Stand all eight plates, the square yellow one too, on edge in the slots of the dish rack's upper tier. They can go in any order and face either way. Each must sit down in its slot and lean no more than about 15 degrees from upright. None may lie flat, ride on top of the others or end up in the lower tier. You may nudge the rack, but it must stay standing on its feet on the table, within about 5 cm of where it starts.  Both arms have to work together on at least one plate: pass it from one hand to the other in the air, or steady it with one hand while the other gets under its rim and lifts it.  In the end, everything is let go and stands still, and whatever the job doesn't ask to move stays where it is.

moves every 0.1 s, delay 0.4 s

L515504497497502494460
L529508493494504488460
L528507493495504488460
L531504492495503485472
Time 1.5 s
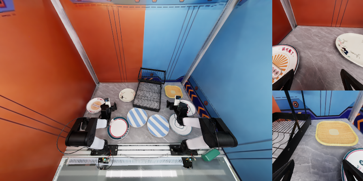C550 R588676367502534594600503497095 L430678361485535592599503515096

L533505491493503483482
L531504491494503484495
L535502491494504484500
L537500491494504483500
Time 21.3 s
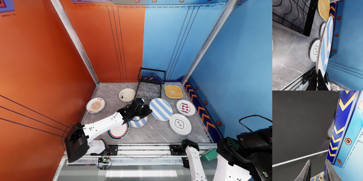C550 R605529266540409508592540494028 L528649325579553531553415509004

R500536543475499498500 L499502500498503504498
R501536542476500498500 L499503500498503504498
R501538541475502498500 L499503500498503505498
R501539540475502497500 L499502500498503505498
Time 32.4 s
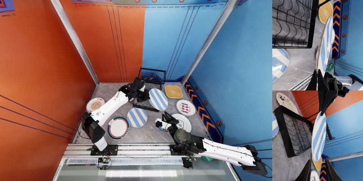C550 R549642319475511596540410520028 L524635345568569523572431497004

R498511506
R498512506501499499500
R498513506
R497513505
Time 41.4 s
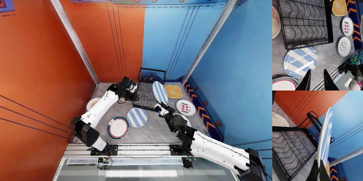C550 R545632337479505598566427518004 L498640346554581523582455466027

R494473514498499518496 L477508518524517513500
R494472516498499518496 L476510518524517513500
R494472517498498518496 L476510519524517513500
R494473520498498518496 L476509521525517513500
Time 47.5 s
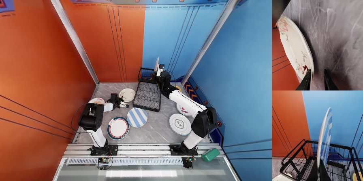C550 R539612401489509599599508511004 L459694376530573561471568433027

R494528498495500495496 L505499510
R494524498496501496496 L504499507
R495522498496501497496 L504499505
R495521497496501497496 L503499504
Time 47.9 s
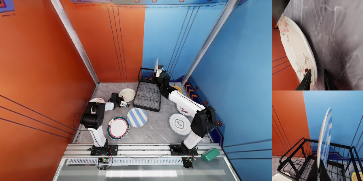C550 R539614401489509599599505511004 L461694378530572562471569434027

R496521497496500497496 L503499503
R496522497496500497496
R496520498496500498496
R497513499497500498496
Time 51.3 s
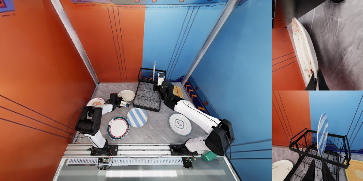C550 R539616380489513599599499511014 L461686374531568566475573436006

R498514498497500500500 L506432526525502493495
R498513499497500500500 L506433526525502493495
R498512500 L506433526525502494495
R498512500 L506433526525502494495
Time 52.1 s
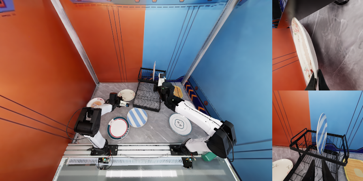C550 R540616378490513599599500510014 L461683374533566568477575438006

R502496491 L501462518516499498495
R501497493 L500462518516498498495
R501500496 L499463518515498498495
R501504499 L499465518515498498495
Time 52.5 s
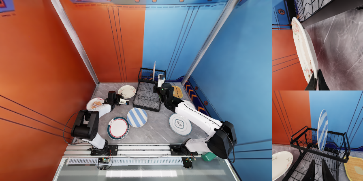C550 R539618377490515598599500511014 L463674376537557573479582446006

R501505500 L499468518514498499495
R500505500 L499469518514498499495
R500504500 L499469517514499499495
R500504500 L499470517513499499495
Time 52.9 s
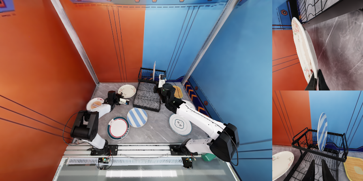C550 R540616375489513599599501511014 L463672377538556574480583448006

R500503500 L499473515512499499495
R500502500 L499478512510499500495
L498486508507499500495
L498493504503499500495
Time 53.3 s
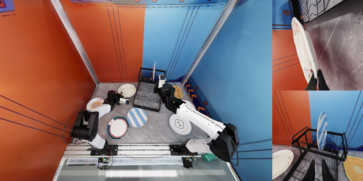C550 R540617375490514599599500510014 L463670378538553576481584450006

L498499502
hold
L499502499
L499502499
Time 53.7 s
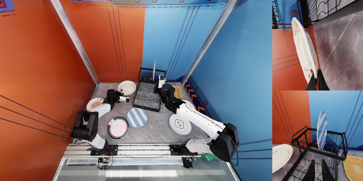C550 R540617375490515598599500510014 L463664381538546580481589458006

L499502500
L500502499
L500502499
L500502499
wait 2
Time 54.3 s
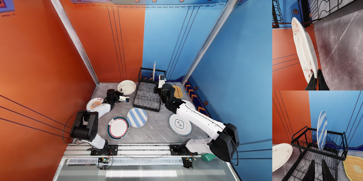C550 R540618375490515598599500510014 L463664381538545581482589458006

R503510492497501497514 L500496498497496494495
R507519484493502494514 L499491497495492487495
R510526477489503491508 L500485496493489481495
R513526474488503490500 L502481496493488478495
R514527474487503489500 L505480497492488476495
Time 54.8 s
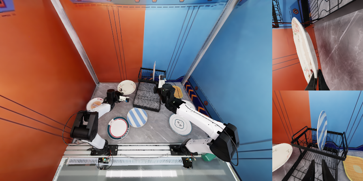C550 R540618375490515598599500510017 L463664381537546581482589458006

R515531475486504488500 L508479498492489475495
R514533475486504488500 L511476500492490474495
R515534475486504488500 L515473500493491473495
R516533474486504487500 L520467501495493472495
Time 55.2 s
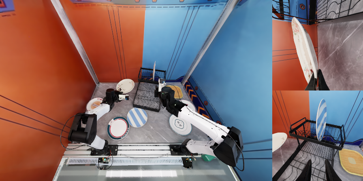C550 R542625368493524597599493509027 L462659381536543583502589454006

R517531474486504487500 L523462501496494472495
R513521481490503491500 L517472501497496480495
R514521482491503491500 L518470500498498481495
R514521481491504491500 L519469500498498481495
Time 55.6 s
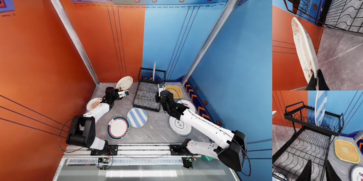C550 R545634360498538593598483509027 L464651381537538585528582450006

R513520482492503491500 L519470500499499483495
R514520481491504491500 L522464499500500482495
R516521480491504490500 L522459498501500482495
R516520480492504491500 L520458498501500482495
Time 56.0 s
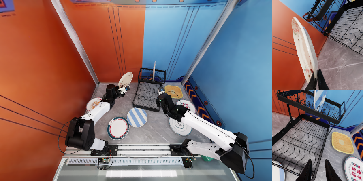C550 R548641354503547588596475509027 L469641382541531586548573451006

R517522478491504490500 L520455496501501481495
R517523477491505489500 L518454495501501481495
R516521479492505490500 L517459494501501482495
R517523477491505489500 L518459493500501481495
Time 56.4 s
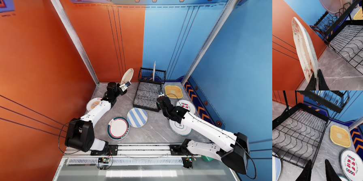C550 R551647349509554584594468510027 L475631382545524586561562451006

R519524476491505488500 L519458491499502480495
R517520479492505489500 L516464493499501483495
R517523477491504488500 L518464491498502481495
R518525475489505487500 L520465490497503479495
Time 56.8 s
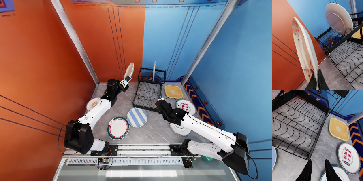C550 R554653342515560579592462512027 L480617381549514586571550451006

R518528471487504485500 L526468490494505477495
R519529469486504484500 L530471490493506476495
R519526467486504484500 L533476492491508477495
R520523467485505484500 L536483496489508477495
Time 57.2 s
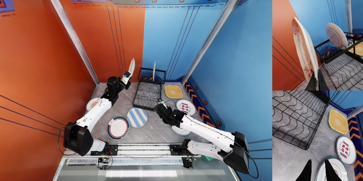C550 R557659336521564573589456513027 L486607379553505584578535448006

R520520467485505484500 L541489505487509479495
R520518467484505484500 L546497513484510481495
R516512474488504488500 L536507515487507488495
R516510474488504488500 L534514521488506493495
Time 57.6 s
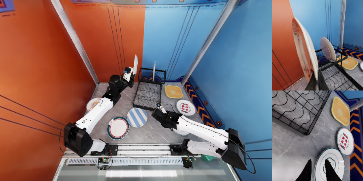C550 R559667327530570565584448518027 L495597375560497580580511441006

R517509472487505487500 L534515527489505496495
R515508476488504488500 L529512525492504498495
R517507475488505487500 L529517528493503500495
R519506473488506486500 L530521530494503503495
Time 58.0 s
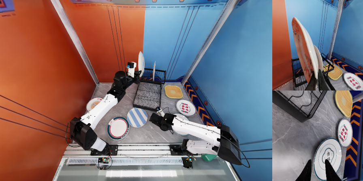C550 R562672319539573556578442521027 L506591377565493575575489434006

R520509472487506484500 L532523536495503505495
R521510474488506484500 L529527535496503506495
R522509477489506486500 L525531530495502507495
R522508481491505487500 L521531524496502507495
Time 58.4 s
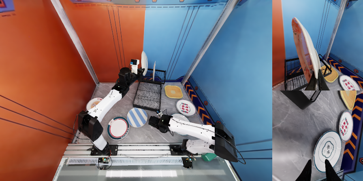C550 R564675313546574548575438524027 L512591384567495574572481434006

R521507484492504488500 L519528519497502507495
R519506487493503489500 L516525516499502507495
R517505488494502490500 L515523514500501506495
R515504490494502491500 L514522512500501506495
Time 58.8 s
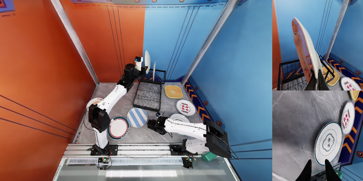C550 R567679308554574540570434526027 L519594394568499573571480433006

R513503491495501491500 L514522512500501506495
R512503491495501492500 L513522512500501506495
R513503491495501492500 L514522512501501506495
R512503492495502492500 L513522511501501506495
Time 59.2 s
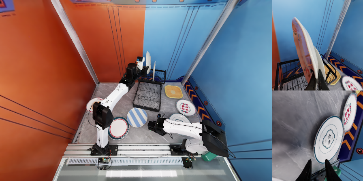C550 R570682305559573536568432527027 L521597398569502573571479433006

R511501493495501492500 L512521509501501505495
R510499494496501493500 L511519507500501505495
R510498494496501494500 L510517506501501505495
R510497494496501493500 L510516505501501505495
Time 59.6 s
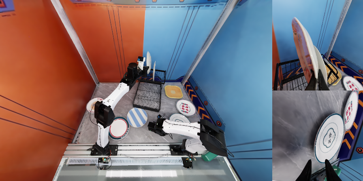C550 R571683304560572535567431527027 L522598400569503573572480433006

R510497494496501493500 L510517506501501504495
R510497494496501493500 L509516505500501504495
R509496495497500495500 L507512503
R506497497498500497500 L503503501
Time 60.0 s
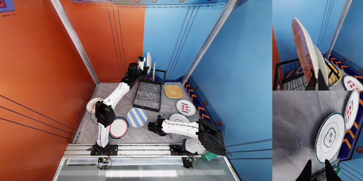C550 R571684304561572534567431528027 L522599401569503573572481433006

R504498498 L499495499
R502499499 L498491498
L498492499
L498494499
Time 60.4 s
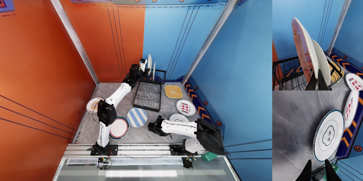C550 R573684303564570532563428529027 L525605402569507572572483433006

L498494499
L498496499
L499496498
L499496498
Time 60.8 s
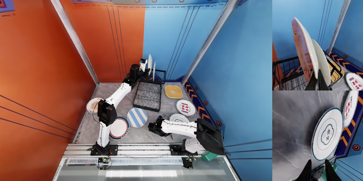C550 R574683302565569531562428530027 L525604402569507572572484432006

L499496498
L499496499
L499496499
L499496498
L499497498
L499497499
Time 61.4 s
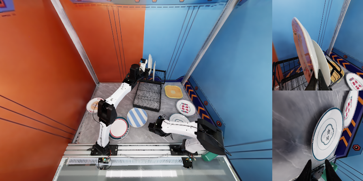C550 R574683302565569532563428530027 L525604402569507572572484432006

L499497499
L499497499
L500497498
L500497499
R501504502 L500499498
R502507503 L499501498501500499495
R503510503 L499502498
R503512504 L499505498501500498495
R503513505 L500506498
R503513506 L500507498
R503513507 L503511499
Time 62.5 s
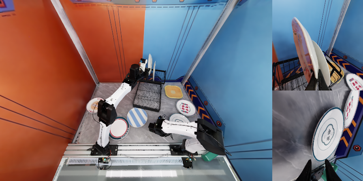C550 R574685302565570531563428530027 L525604402569506572572484432006

R503513507 L505514500501500501495
R504512508 L508521500501500504495
R505510509502499498500 L510524501501500505495
R504507509502499498500 L509524502501500506495
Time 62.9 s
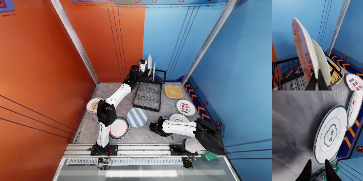C550 R576688303564571531564429530027 L525605402569504572571483432006

R505506508502498498500 L507527503501499506495
R505505508502498498500 L504530505501499507495
R506505507502498497500 L503533506500498507495
R503503508502498498500 L502530506499498506495
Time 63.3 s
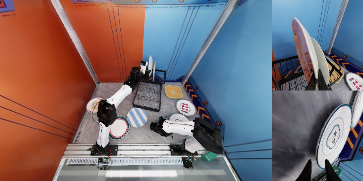C550 R577691303564571530565430530027 L527608401570504571571485431006

R503503507502498498500 L502527506499498506495
R504503507502499498500 L502526506499499506495
R505504507502499498500 L503528505499499506495
R505504507502499498500 L503531505499499506495
